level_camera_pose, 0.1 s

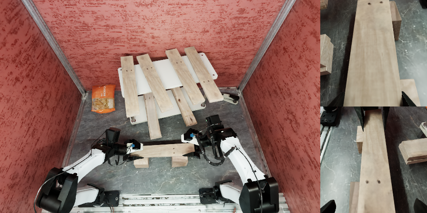R 109 821 312, -81 59 2, -1 -5 100, 92. L -117 899 310, 83 55 9, 3 12 -99, 61. Camera 1005, -1 83 56, 100 2 0
R527705328419559502499495600092 L471725327583555509503512401061

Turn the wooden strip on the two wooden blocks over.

R527708325417555496496502600093 L471727322583555500501498400047
